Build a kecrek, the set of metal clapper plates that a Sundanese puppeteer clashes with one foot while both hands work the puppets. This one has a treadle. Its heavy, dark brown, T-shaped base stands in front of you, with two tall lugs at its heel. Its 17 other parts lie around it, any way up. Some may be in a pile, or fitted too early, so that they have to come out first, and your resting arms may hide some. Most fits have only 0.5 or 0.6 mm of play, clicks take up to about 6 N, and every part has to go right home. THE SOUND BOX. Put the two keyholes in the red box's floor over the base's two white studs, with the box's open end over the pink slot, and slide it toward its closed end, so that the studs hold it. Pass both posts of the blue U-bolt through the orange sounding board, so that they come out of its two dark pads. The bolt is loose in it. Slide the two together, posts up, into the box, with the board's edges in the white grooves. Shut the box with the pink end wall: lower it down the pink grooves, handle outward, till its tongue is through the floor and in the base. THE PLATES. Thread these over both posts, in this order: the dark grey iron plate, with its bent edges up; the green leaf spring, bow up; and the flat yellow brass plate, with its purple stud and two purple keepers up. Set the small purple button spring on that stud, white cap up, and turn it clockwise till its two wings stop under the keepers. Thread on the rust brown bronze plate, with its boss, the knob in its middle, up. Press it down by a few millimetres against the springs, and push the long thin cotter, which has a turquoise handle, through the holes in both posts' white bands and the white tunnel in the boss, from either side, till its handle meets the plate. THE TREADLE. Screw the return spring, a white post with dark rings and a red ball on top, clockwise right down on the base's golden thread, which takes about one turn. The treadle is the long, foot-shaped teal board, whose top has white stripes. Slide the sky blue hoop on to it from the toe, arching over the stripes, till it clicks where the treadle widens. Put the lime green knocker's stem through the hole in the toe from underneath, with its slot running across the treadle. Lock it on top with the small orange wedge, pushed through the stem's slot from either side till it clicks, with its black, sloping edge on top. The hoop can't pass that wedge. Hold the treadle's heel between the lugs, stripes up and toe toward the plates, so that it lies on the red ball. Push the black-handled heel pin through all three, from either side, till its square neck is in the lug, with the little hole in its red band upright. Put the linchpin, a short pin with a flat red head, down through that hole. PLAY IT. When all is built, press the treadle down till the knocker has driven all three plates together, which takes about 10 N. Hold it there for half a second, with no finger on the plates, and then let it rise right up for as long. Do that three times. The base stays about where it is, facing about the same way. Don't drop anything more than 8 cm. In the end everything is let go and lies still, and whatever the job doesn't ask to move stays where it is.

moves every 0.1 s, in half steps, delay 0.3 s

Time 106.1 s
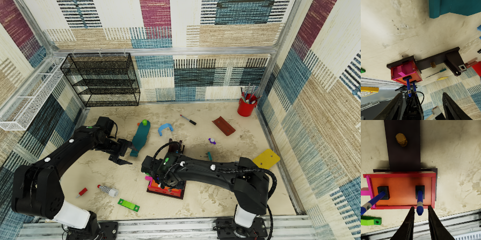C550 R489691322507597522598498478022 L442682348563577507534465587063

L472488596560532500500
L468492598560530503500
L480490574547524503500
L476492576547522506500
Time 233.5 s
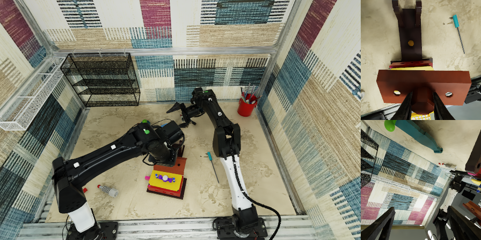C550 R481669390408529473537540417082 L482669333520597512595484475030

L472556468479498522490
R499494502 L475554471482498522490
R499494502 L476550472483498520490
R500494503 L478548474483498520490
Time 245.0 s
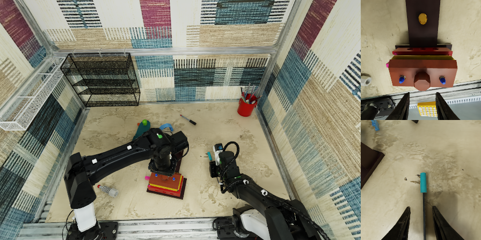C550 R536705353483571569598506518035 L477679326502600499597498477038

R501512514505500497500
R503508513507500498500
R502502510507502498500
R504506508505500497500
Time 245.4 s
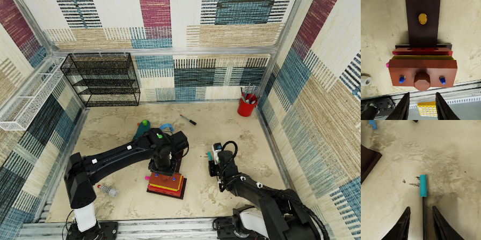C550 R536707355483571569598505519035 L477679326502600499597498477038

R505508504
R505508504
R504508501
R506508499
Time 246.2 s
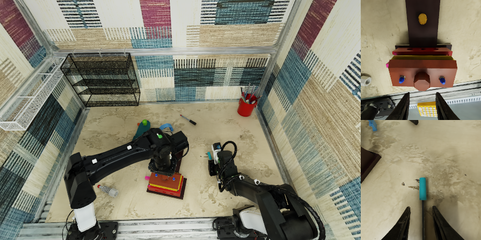C550 R536708357484569571598503519035 L477679326502600499597498477038

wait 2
R498510509
R496518517
R495522522
R494510523503502500500
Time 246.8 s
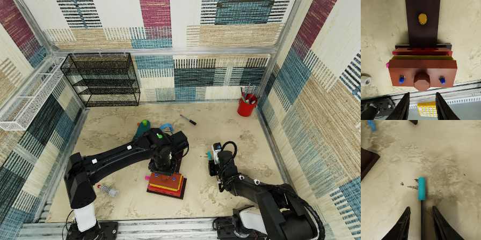C550 R536708357484569571598503519035 L477679326502600499597498477038

R491496529509500502500
R490492531509500502500
R490494531507500504500
R487494531507500504500
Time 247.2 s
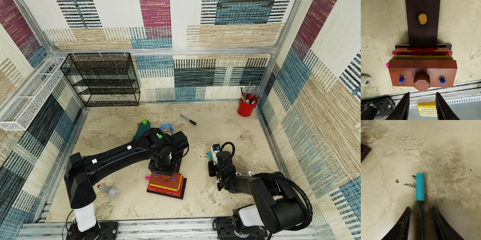C550 R537713357486572568598502518035 L477679326502600499597498477038

R487494531506500502500
R489496525
R492496519
R494496513
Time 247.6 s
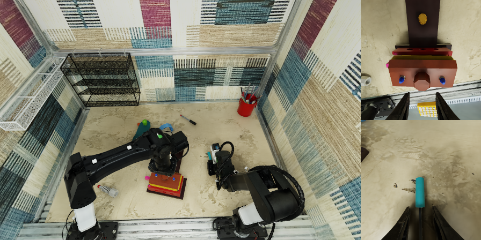C550 R536714360486570570598502518034 L477679326502600499597498477038

R494496510
R494496508
R492496509502500501466
R495496509502500501466
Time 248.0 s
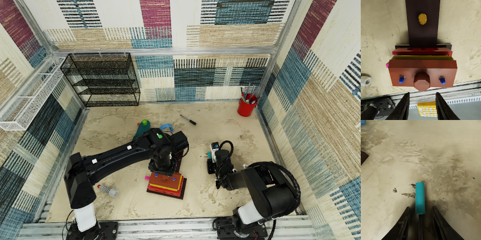C550 R536714362486569571598502518034 L477679326502600499597498477038

R498496506502500501487
R497496503502500501488
R497496503502500501488
R497496503502500501488
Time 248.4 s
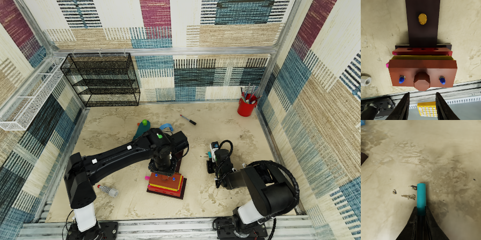C550 R535714362486569571598502518013 L477679326502600499597498477038

R497496503
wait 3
R498484499 L472494500494498501493
R498468499 L443486497488494498493
R498454499 L415480492483492499500
R500464497 L427478488484494500500
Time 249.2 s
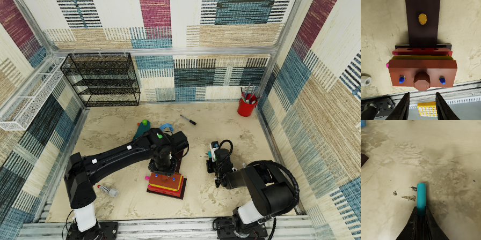C550 R535714363486569571598502518013 L477679326502600499597498477038

R495470488495496496490 L427482488483494499500
R491472480492494494490 L423496493477492499500
R487460478495492493490 L410506493472488503500
R472456487503486490490 L410512511473482504500
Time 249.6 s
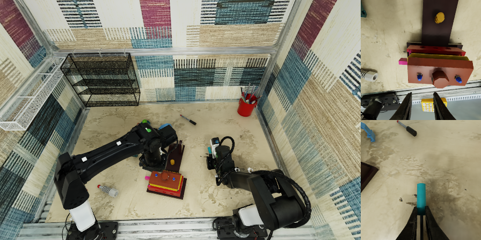C550 R535706365485566574598502518013 L468677328503600494599496484031

R458466488506482484490 L421520520475482502500
R453480487507480480490 L434524520475482502500
R448476491512478479490 L455524523474478497500
R443466494518478478490 L477520525474476491500
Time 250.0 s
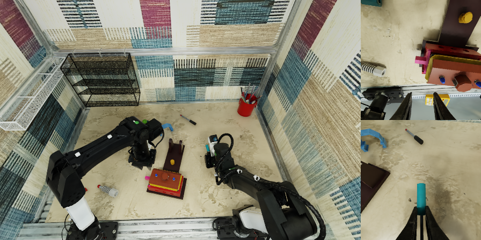C550 R530699364482564574597501523013 L456678332504599484600495495031

R453468497517482483490 L493510518479480491500
R450462497520482483490 L509492520486480483500
R447460495523482482490 L517480520487478478500
R447462495521482484490 L520480517485478480500
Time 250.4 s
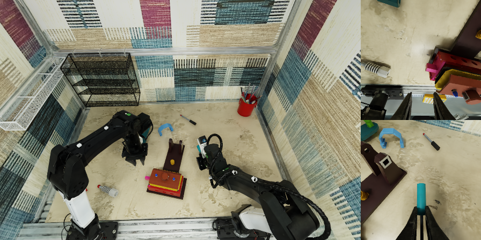C550 R519695362476562575593492536013 L448682339509597476599493509031

R443456494524482486490 L522478518484474479500
R442456491524482486490 L527476515482474477500
R442458488524482486490 L528474513484474476500
R440454484525482489490 L531468516485474474500
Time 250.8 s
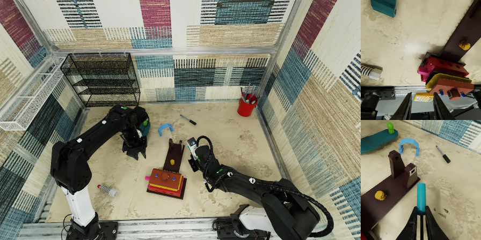C550 R509690360471557577587483546013 L451679345521595475597484519031

R440454481525482489490 L533464517483474473500
R440454478525482489490 L533462517483474473500
R441452474526484491490 L534460515482474472500
R442450470526484491490 L535458514480476471500
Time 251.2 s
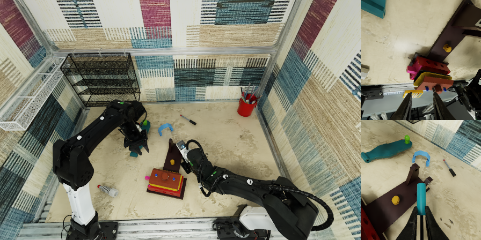C550 R499685356464551579580473553013 L455675350535591476591473530031

R445452470525486492490 L537458512480476471500
R466464485519492495490 L548456511477476468500
R487478500514500496490 L553458505473476467500
R504488508508504496490 L547468503475480471500
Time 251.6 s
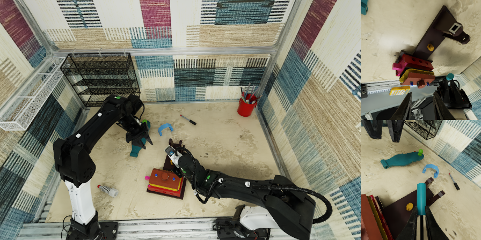C550 R487678350456544579572465560013 L460669355549584479583462541031

R503492505505502497490 L542490491477484481500
R502492504 L540506484480488486500
R500492503 L537516481482492490500
R500492503 L532514480485494493500
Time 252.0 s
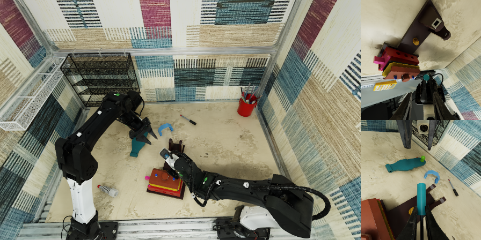C550 R484676349455540580570461559013 L466663357562576478573455551031

R500492503 L530504483491496492500
R499494502 L523504485491496492500
R499496502 L521504484491496492500
L520502483492496494500
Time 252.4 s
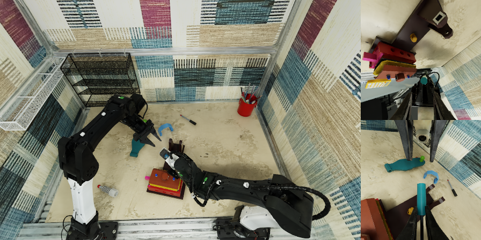C550 R484675349456540580570459559013 L470666355564573476570457557031

L521500481492496494500
L517494483495498493500
L512488486495498493500
L507484488496498492500
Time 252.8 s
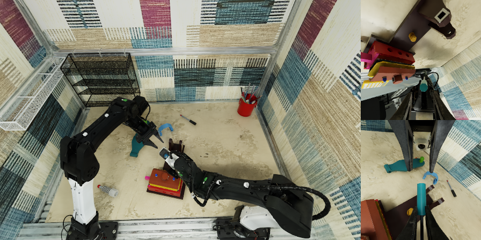C550 R484675349456539581570459559013 L472669355565572475569458559031

L505484488495498493500
L505484488497498495500
L503486487497498495500
L503486487
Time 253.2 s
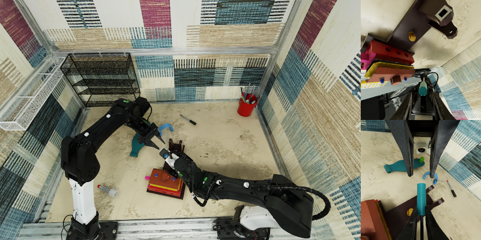C550 R484675349455539581570459559013 L474670354565572475569459560031

L502488491
L504492495
hold
hold
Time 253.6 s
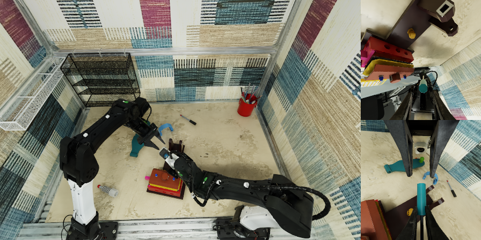C550 R484675349455539581570459559013 L474668353567570474567458561031

hold
hold
hold
L507510498
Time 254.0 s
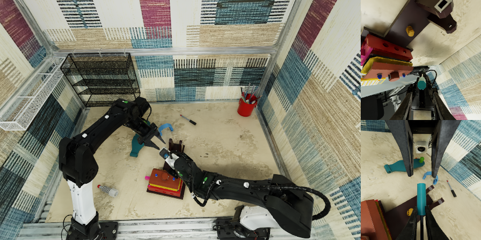C550 R484675349455539581570459559013 L475668353567569474567458561031

L515518494501500498500
L519522493
L518516497
L516508503
L515506504
L513508500
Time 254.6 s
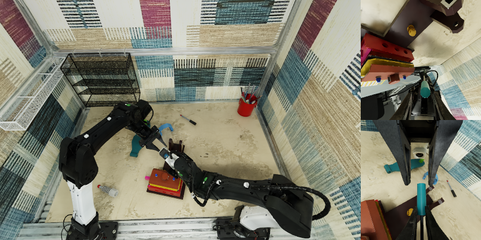C550 R484675349455539581570459559013 L476670351567569473568459561031

L513510500
L513510500
L510506503
L506502502
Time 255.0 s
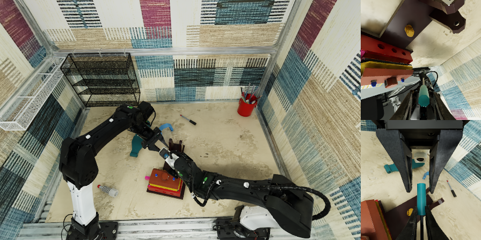C550 R484675349455539581570459559013 L479673350567569474567458561031

L502500504
hold
hold
L500500503500500500469
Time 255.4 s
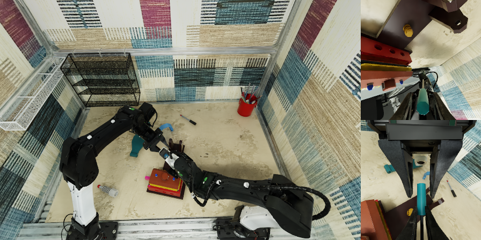C550 R484675349455539581570459559013 L480674350568569474567457561031

L499500502500500500469
L499500502500500500488
L499500502500500500488
L500500500500500500488
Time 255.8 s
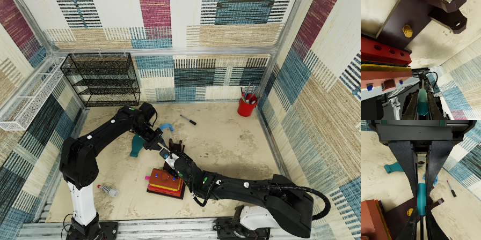C550 R484675349455539581570459559013 L480674350568569474567457561013

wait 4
R500500500500500500514
R500500500500500500510
R500500500500500500508
hold
hold
hold
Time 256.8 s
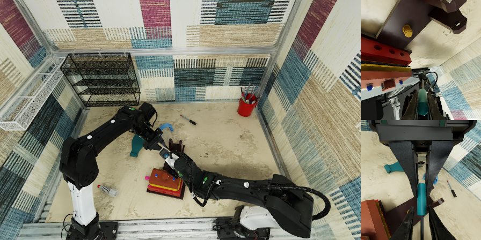C550 R484675349455539580570459559023 L480674350568569474567457561013

R515488476
R530478452
R531480453
R536496454494502492500
R537526455485502480500
R524542462479500469500 L473502517500492500490
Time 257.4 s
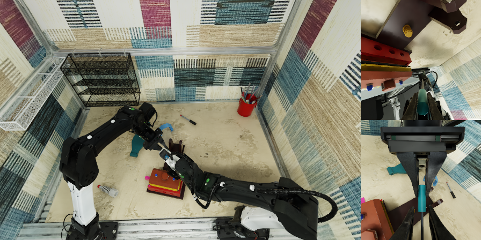C550 R484669345452536580570460559023 L480674350568569474567457561013

R508532478479498469500 L449502533502484501490
R496528492479498469500 L427504544502480504490
R498534493481496473500 L437502541503482503490
R498544490479494472500 L436506533503484505490
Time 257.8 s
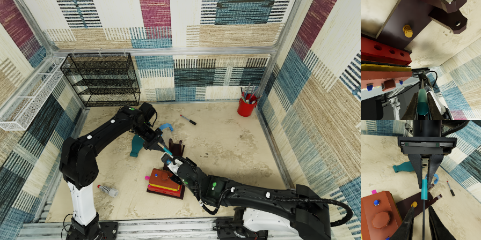C550 R486667339452541578566458562023 L479674351568569475566458562013

R496542489477492471500 L431512526502484507490
R489538491476492470500 L420514530504482508490
R496532492479494475500 L434510526504486508490
R501536490478494474477 L431516523501486508490
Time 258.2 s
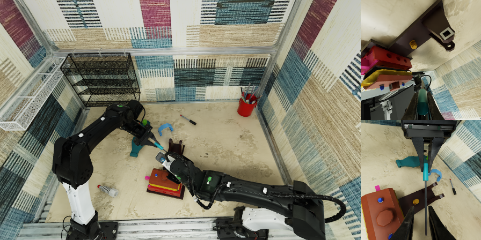C550 R484668339455551573560456567023 L469674357570569483558458570013

R503540487476492470477 L428522518498484509490
R497538487474492468493 L416528516495482509490
R503536487478494474500 L429522514496484507490
R507538482476494472500 L431528508492484506490
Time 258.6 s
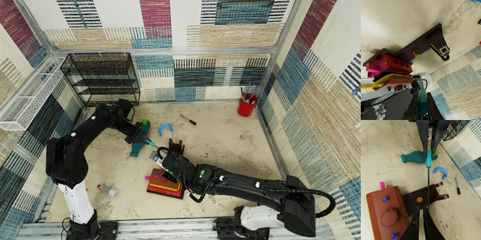C550 R480669339457561567553457573004 L458675362570570490551459576013

R511540481474492468500 L432536500488484505490
R507540482473492467500 L425544500483480504490
R509540479469492466500 L418548492479480501490
R515542476467492465500 L421554479473480498490
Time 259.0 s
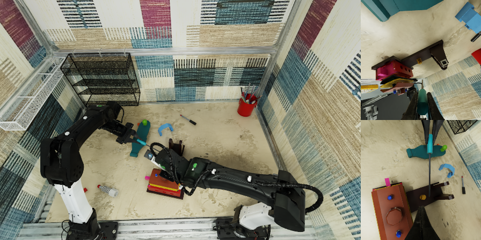C550 R478671338461569561548459578000 L448678365570571495544463582013

R516542474467492465500 L432556469470484496490
R520540473467492465500 L440550453466490490490
R523540470467492465500 L443544440466492487490
R527538468467492465500 L445538425464494483490
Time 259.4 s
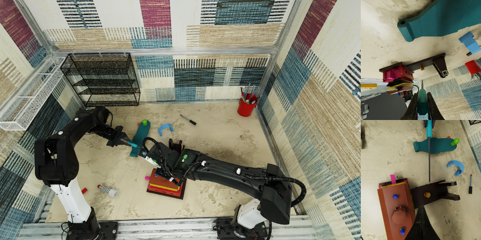C550 R475672338467580550540464584000 L434684364570571498532471590013

R529536472473494470500 L462528437470498486490
R531534469472494468500 L470514430471500481490
R531532469470494467500 L474504421472502477490
R528530469467494467500 L475500409469500472490
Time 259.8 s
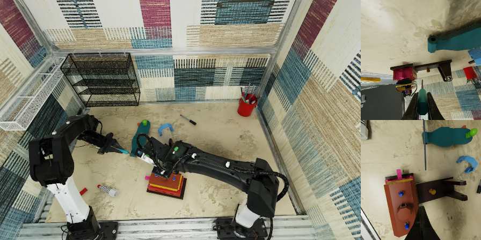C550 R474674336474589538534471590000 L424689357573568495523482595013

R530530470472496471500 L480496424474500475490
R537530465470496470500 L508496437478502479490
R537526465470496470500 L531496448480504481490
R533524467470496470500 L539496450481502482490
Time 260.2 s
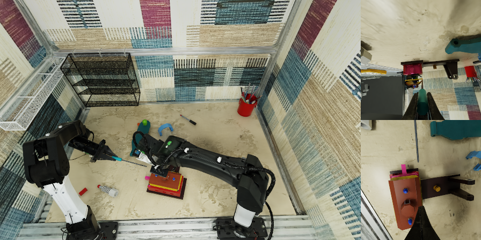C550 R473675335481594529530478593000 L418689348579561491520489597013

R534524469472498471500 L537492458484500484490
R537524468475498474500 L528488469489500488490
R538528470476498475500 L518488481491500492490
R536532473478498476500 L510490488492500494490
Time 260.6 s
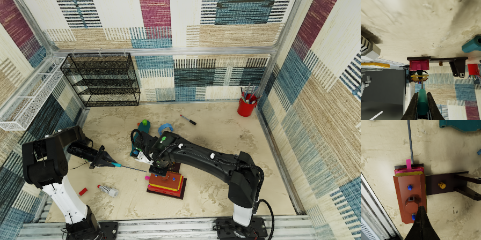C550 R473676333487597520528484595000 L420690341583554487519494598013

R532536474480498478500 L507494488491500495490
R529536475480498478500 L507494488491500495490
R529534475480498478500 L507494488491500495490
R528530476481498479500 L507494488491500495490
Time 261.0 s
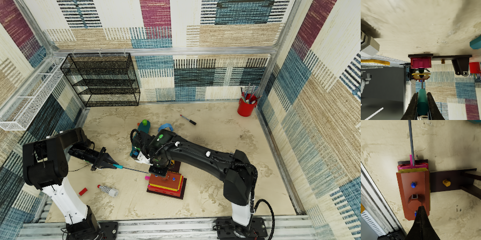C550 R475678331492599513527489596000 L422690339584552486519494598013

R529524477484498482500 L506494487493500496490
R529518480487498484500 L505494488493500496490
R528516482489498485500 L504496493
R528516482489498485500 L501496496
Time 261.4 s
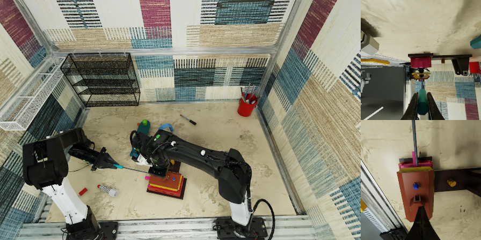C550 R475681330496600508526493596000 L423689339585552486519495598013

R528514482489498485500
R527514483490500487500
R520512488493500489500
R513510490495500493500
